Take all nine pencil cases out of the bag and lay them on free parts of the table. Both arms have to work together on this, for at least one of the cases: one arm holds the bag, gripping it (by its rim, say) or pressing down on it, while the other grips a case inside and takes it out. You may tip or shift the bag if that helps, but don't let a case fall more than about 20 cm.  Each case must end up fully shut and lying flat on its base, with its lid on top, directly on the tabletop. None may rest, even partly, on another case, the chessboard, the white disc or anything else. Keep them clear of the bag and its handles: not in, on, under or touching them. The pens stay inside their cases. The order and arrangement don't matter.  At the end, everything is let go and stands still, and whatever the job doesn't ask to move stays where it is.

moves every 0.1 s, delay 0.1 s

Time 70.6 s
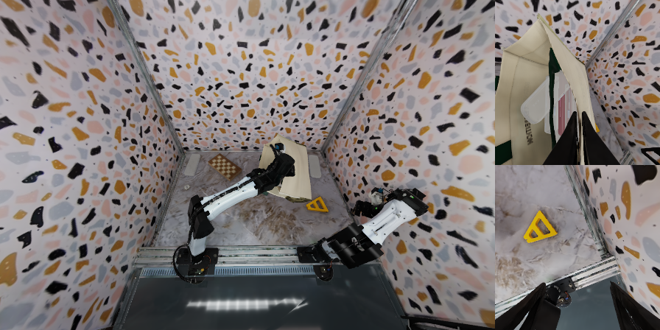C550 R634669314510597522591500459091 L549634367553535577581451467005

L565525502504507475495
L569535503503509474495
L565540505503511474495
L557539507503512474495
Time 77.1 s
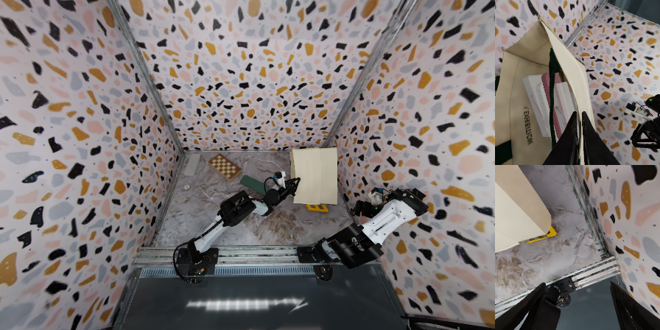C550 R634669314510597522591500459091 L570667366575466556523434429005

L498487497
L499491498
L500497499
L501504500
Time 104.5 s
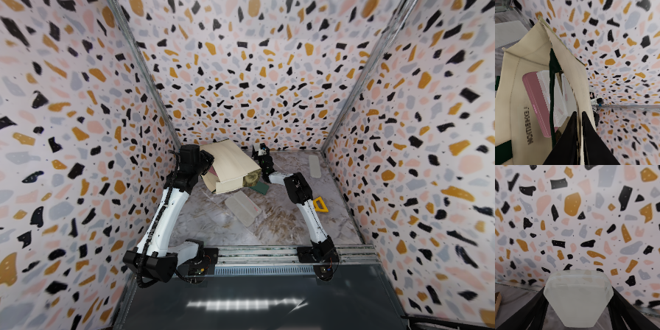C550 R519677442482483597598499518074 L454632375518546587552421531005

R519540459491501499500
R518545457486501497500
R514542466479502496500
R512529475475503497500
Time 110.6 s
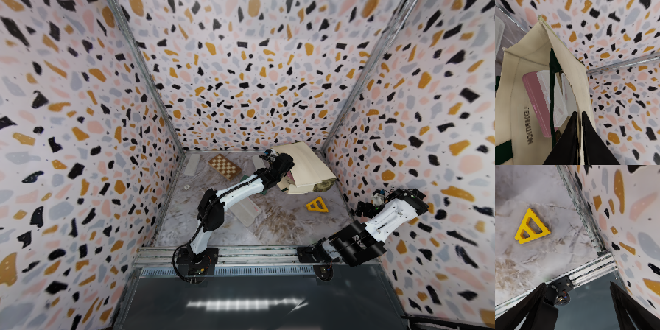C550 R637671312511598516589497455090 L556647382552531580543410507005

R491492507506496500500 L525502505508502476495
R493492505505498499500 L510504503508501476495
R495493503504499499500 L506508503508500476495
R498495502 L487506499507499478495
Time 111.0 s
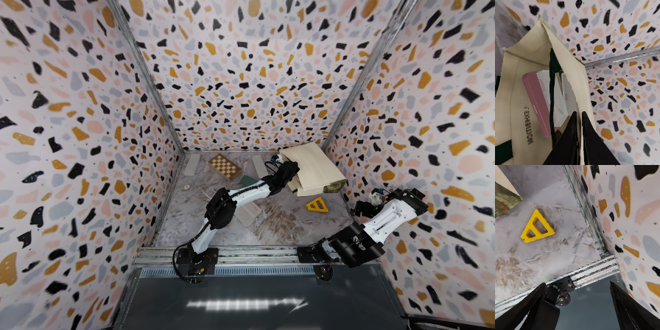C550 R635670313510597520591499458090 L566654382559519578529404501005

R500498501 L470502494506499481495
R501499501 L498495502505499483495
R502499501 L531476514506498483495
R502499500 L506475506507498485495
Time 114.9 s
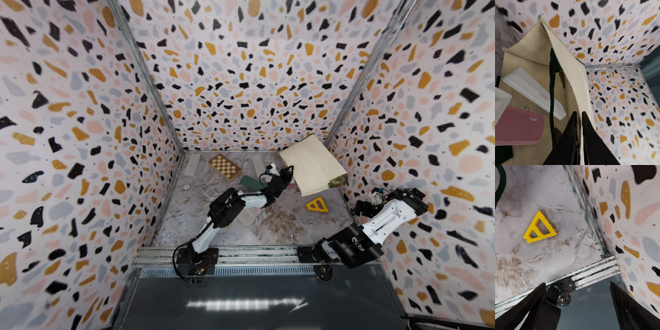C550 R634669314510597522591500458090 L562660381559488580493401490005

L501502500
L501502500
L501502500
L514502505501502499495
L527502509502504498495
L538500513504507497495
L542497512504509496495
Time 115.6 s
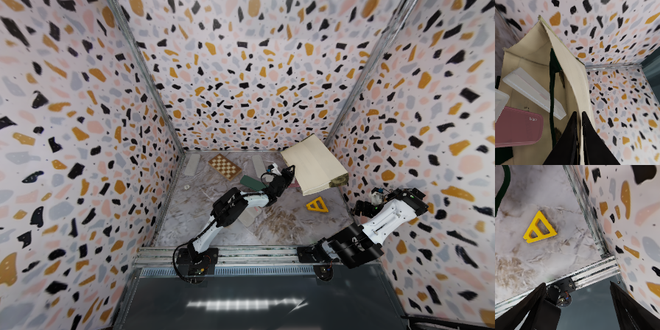C550 R634669314510597522591500458090 L566662384559487579493401490005

L529492505504507496495
L527489504504507496495
L525488504504507496495
L527487505504507495495
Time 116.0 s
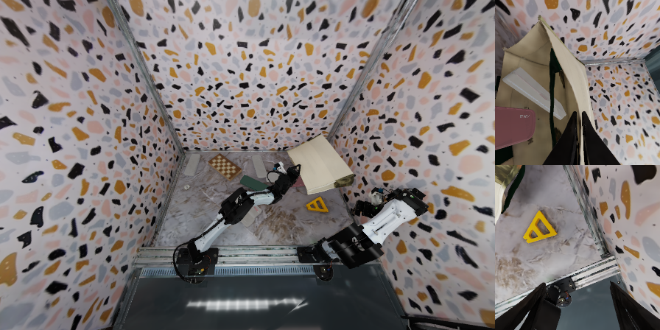C550 R634669314510597522591500458090 L576664387564484576490401488005

L519490502503506496495
L516493501502505497495
L515493502501505498495
L515491503502504497495
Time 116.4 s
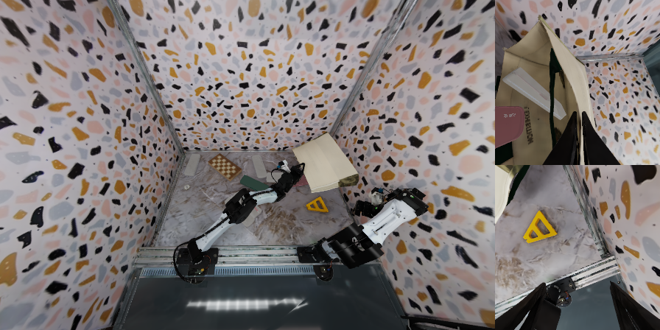C550 R634669314510597522591500458090 L582663389566481572487402486005

L513491502502504497495
L511492501501504497495
L511493501501504497495
L510493502501503497495
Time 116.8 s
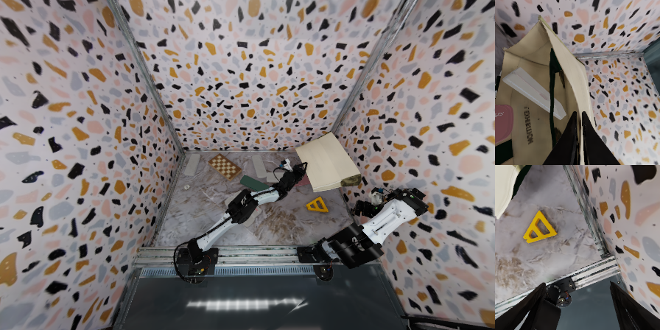C550 R634669314510597522591500458090 L585663390568479570486402485005

L509492502501503497495
L506492500500503497495
L504492499500502498495
L502491499500502497495
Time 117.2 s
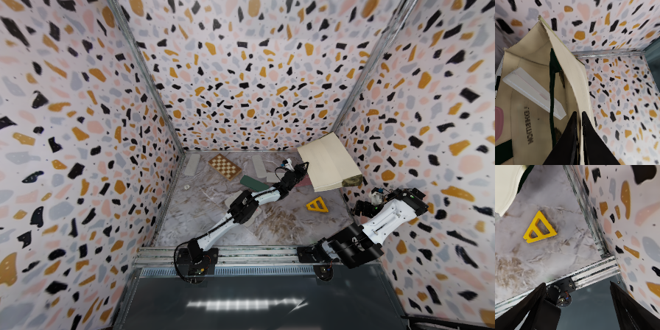C550 R634669314510597522591500458090 L588664391569479569485402484005

L502490499501502497495
L502490499501502497495
L501491499501501497495
L501492499
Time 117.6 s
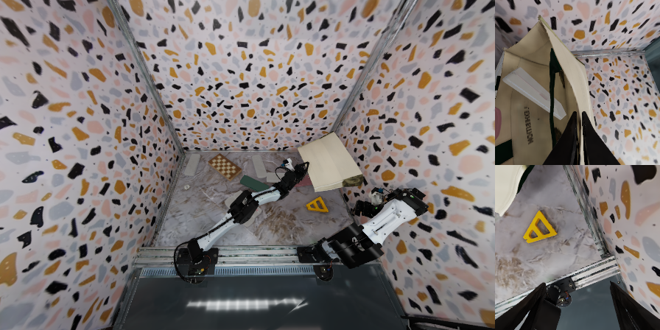C550 R634669314510597522591500458090 L588663391569478569485402484005

L500495499
L500497499
hold
hold
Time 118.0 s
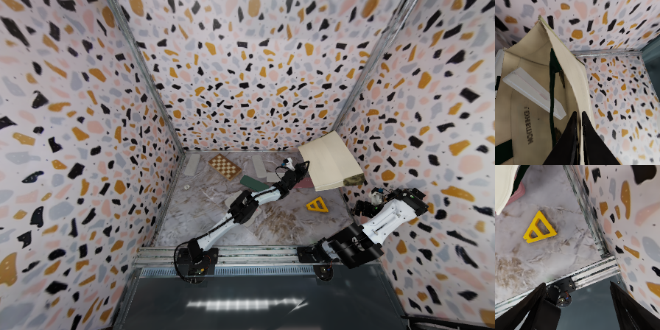C550 R634669314510597522591500458090 L588661391569477568483403484005

hold
L488479494499498507495
L476459489497495514495
L455449482495493522495
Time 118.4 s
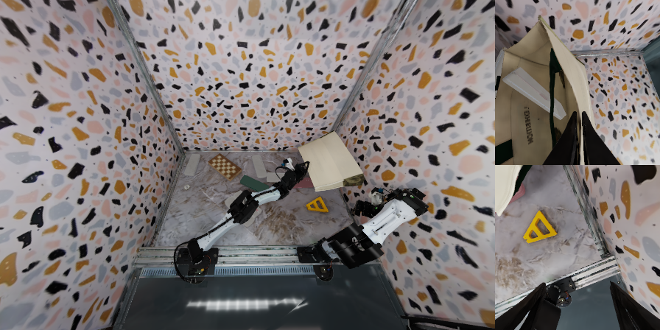C550 R634669314510597522591500458090 L587663391570481569486402486005

L437431478496491524495
L429432479496490523495
L430444484495490523495
L436466488493491525495
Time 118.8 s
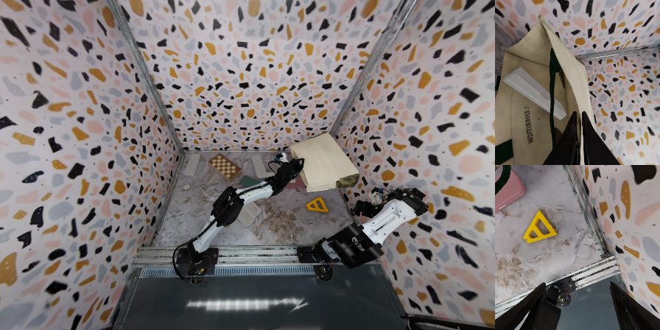C550 R634669314510597522591500458090 L572644384568498573506401491005

L442489488490492528495
L447504485487494529495
L450508482486496528495
L450501479486498526495
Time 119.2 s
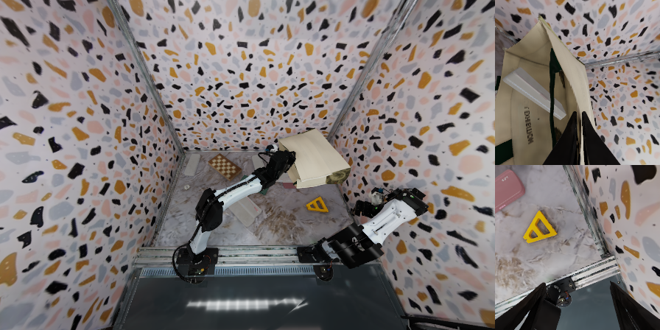C550 R634669314510597522591500458090 L556634382562515577524403500005

L448489477487498523495
L445481474488499520495
L443481471488501519495
L441488468487502520495
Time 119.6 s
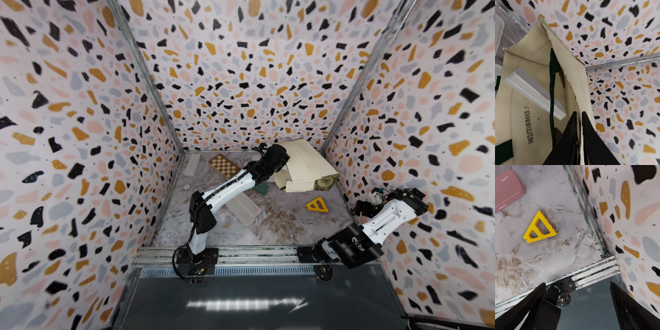C550 R634669314510597522591500458090 L545632378556536575542410512005

L441496466485503522495
L436504460483504523495
L430509454482505524495
L420514445480507525495
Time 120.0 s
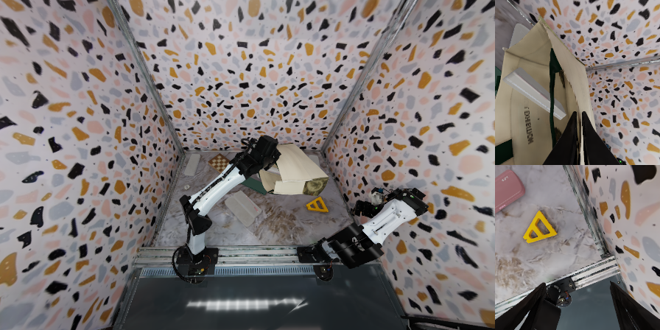C550 R634669314510597522591500458090 L530627372551552569553418522005

L414514438479509525495
L426512434483508520495
L442511431488507515495
L477513475491506511495
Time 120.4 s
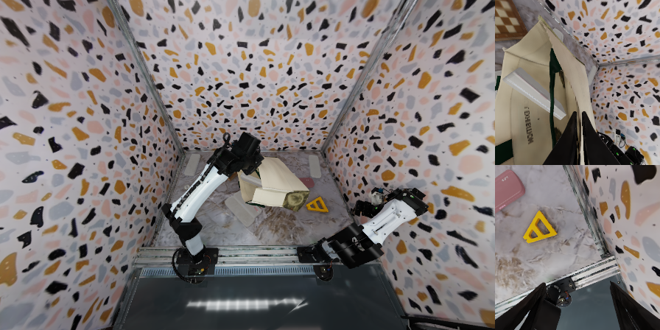C550 R634669314510597522591500458090 L509627360544568559565431531005

L505517522492505510495
L499520504493504509495
L477528463493503511495
L478523468492504511495
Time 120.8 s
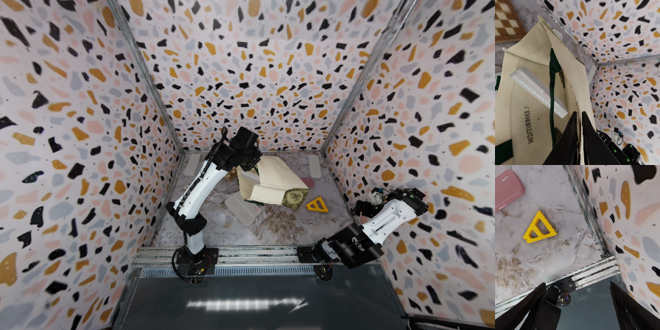C550 R634669314510597522591500458090 L510628363543571556567434532005

L496495507498504505495
L499490514
L490513494497501506495
L483529470492503511495
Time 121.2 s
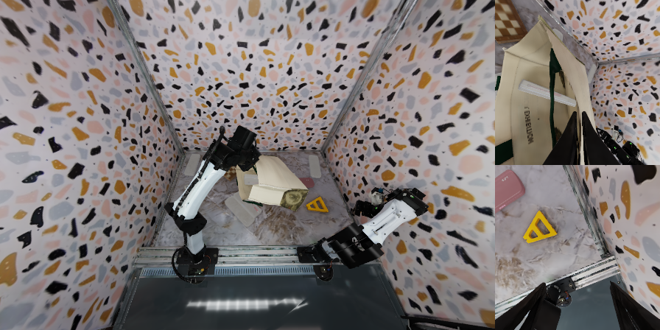C550 R634669314510597522591500458090 L509625363545570556567432531005

L482514469495503508495
L486498478499502504495
L488500484499502504495
L490506487498502505495
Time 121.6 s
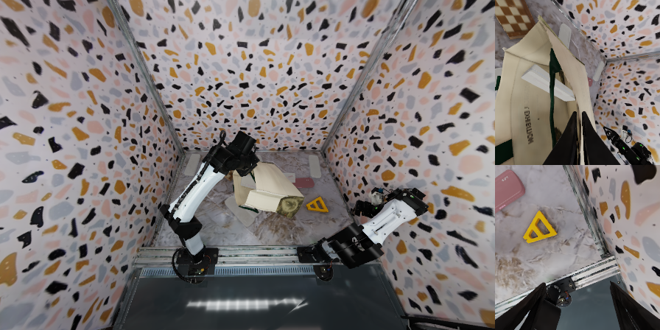C550 R634669314510597522591500458090 L507629359543573553570436533005

L491507487498502506495
L491507488498501506495
L492505490498501505495
L493504494499501504495
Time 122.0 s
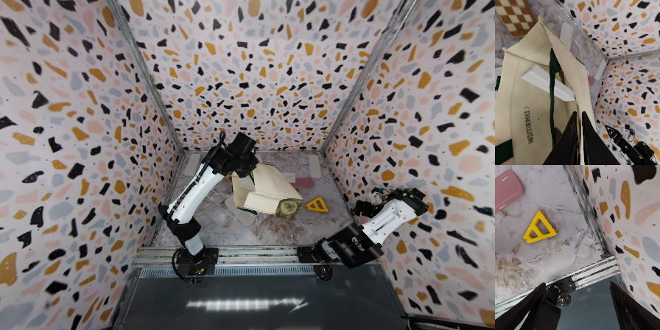C550 R634669314510597522591500458090 L506630357542575552571438533005

L495504498
L498503500
hold
hold
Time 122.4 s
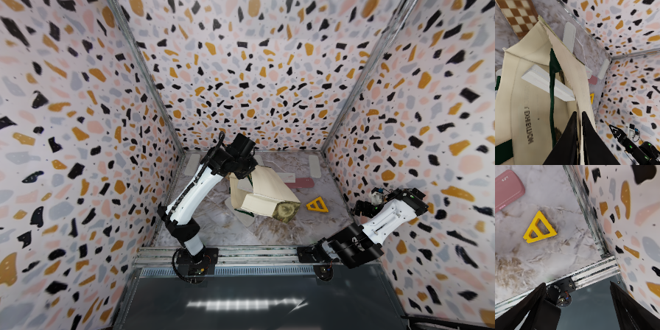C550 R634669314510597522591500458090 L504631355540576551573440532005

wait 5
R500500489499501501500 L520498499507497496495
R500500478498503501500 L538495497513494494495
R500500469497504501500 L554493495519492490495
R497500466497503501500 L559486498524490486495
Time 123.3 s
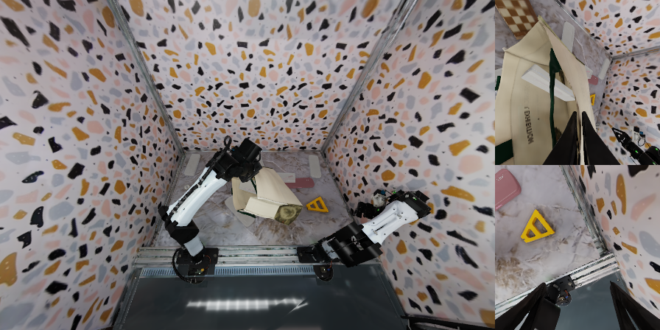C550 R635670310511597520589500455090 L511633352539575554575440529005

R494499466497502502500 L555484503526487483495
R492500466497501502500 L552481505527486482495
R491501478498499502500 L549482505526487480495
R491501489498496502500 L549484505525488480495
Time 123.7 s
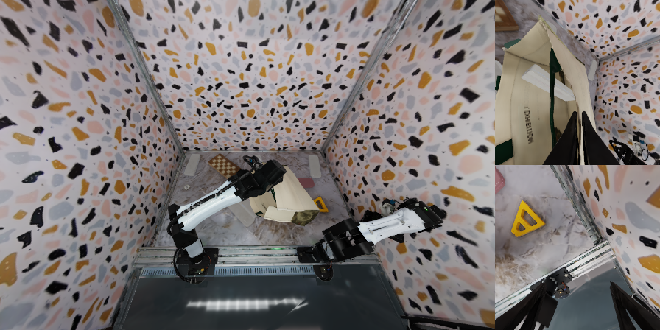C550 R636669299512598517585499448090 L530637347542560568571431517005

R492501497499495501500 L549488505524489481495
R493501499499496501500 L550490504523489482495
R494501499 L551494503522491483495
R494501499 L549497501521492485495
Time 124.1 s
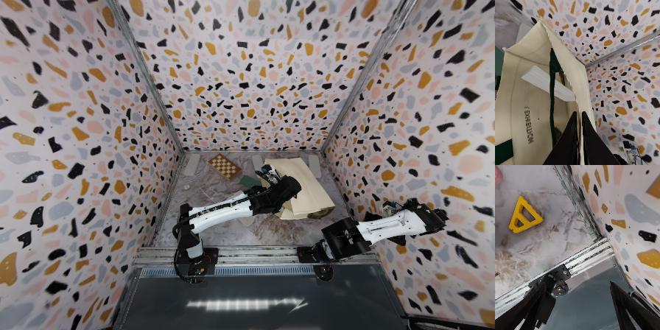C550 R636669298511598516586499449090 L545638345545540580561421505005

R494501499 L545498500519493486495
R495502499 L542496499518494485495
R497502500 L535498500516495484495
R499502500 L528501500514496483495
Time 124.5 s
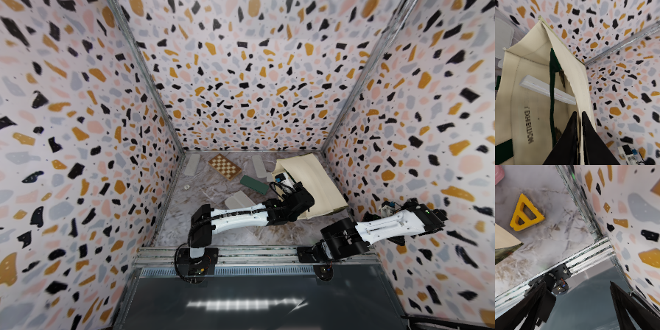C550 R635669297511598516587499450090 L560642342546522586554416493005

L522506501512497482495
L519509501510498481495
L517511501509499480495
L517512500508500479495
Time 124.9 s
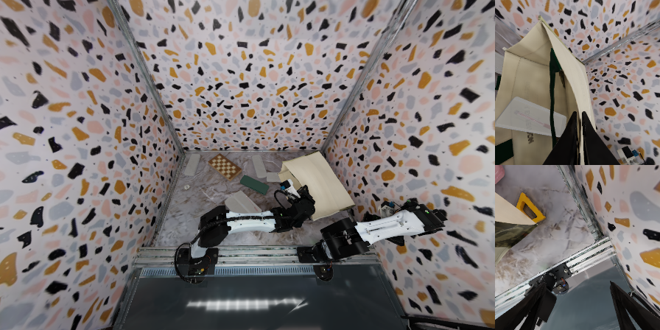C550 R634669297510598516587499451090 L567648342547509588546412485005

L512504500506500482495
L507496499504500486495
L502489499503500489495
L501488499502500491495
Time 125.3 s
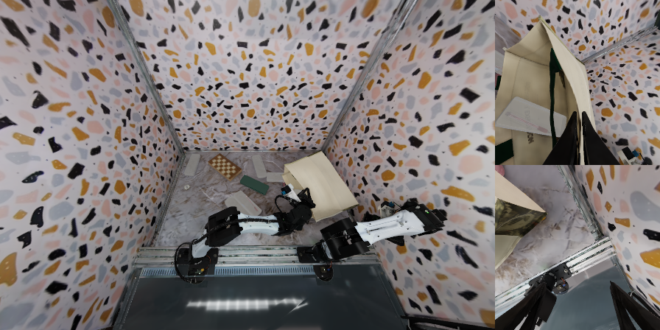C550 R634669297510598516587499451090 L570653342547500588537409481005

L501492499502501493495
L501495499501501495495
L502497499501501496495
L502499499
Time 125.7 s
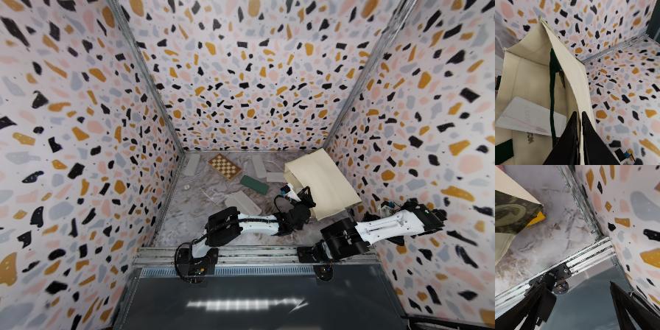C550 R634669297510598516587499451090 L570651342546496588532408479005

L502501499
L502504499
L502505499
L502505499
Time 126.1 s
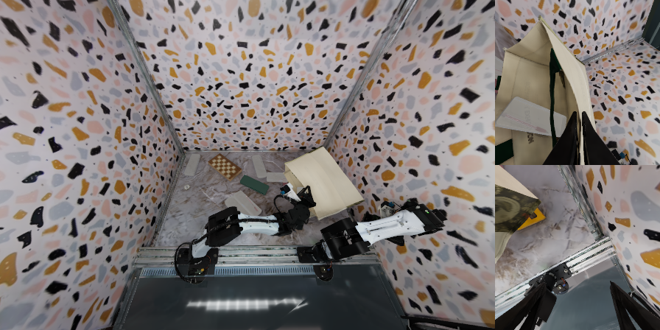C550 R634669297510598516587499451090 L570649342546494588529407479005

L501503500
hold
hold
hold
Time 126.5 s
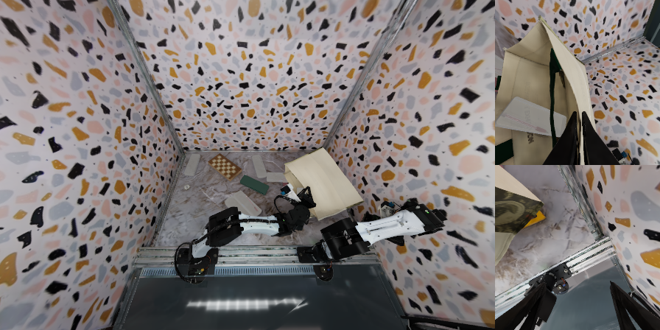C550 R634669297510598516587499451090 L570650342547495588530407479005

L492508499500501494495
L485515498501502489495
L486512498501502489495
L486500498501502483495
L486489499501502478495
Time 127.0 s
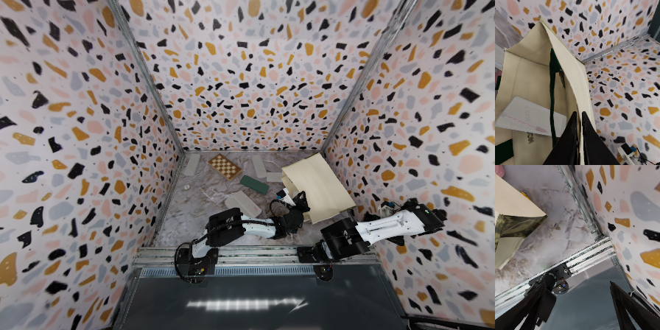C550 R634669297510598516587499451090 L567660341547495588530407479005

L485491499501502477495
L489492500501502482495
L491492501501502483495
L491493501501502485495
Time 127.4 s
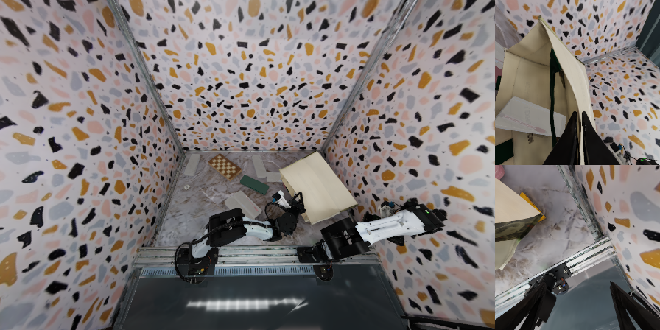C550 R634669297510598516587499451090 L563660340547488587517404477005

L491497502500502486495
L491499502500501488495
L492500503500501489495
L492502503500501489495
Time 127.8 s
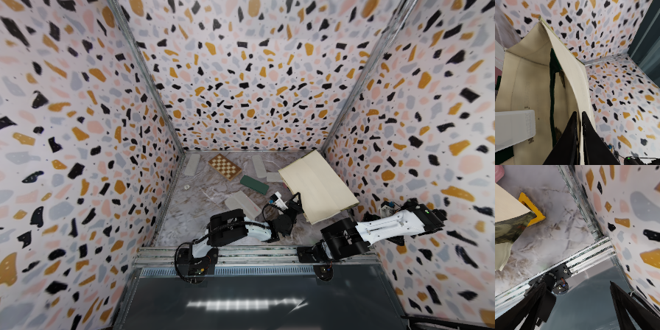C550 R634669297510598516587499451090 L561660339546482587506403477005

L493503503500501491495
L496503503500501494495
L498502504500501496495
L499502504
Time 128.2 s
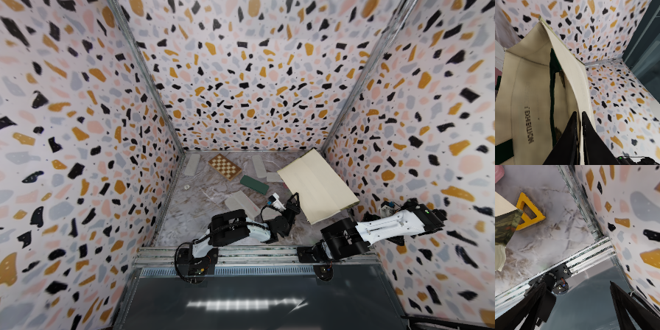C550 R634669297510598516587499451090 L559660339545478587499403476005

L499503504
L500505504
L501505504
L501504502
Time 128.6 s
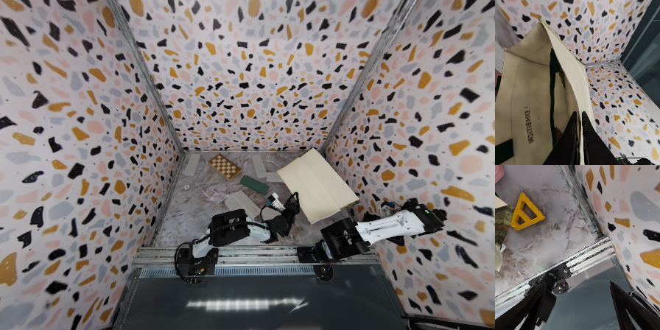C550 R634669297510598516587499451090 L558660340544477587497403476005

L501502501
hold
hold
hold
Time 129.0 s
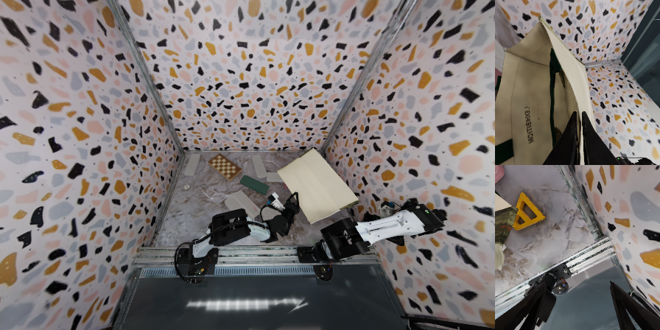C550 R634669297510598516587499451091 L558661340545478586497403477005

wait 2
L505491503498500504495
L510481507496499508495
L514471509495499510495
L515456510495499509495
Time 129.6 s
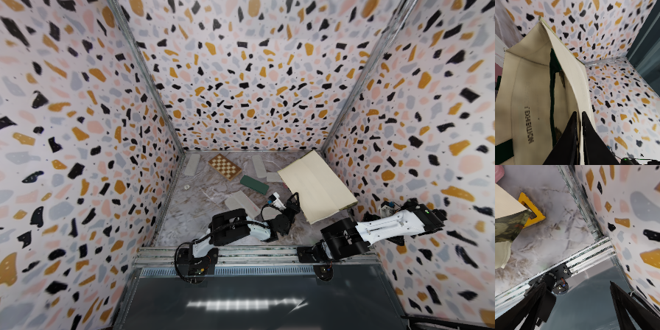C550 R634669297510598516587499451091 L561663341547483587504402479005

L512449510495499508495
L511450509494499509495
L510457509494499511495
L510462509493499512495
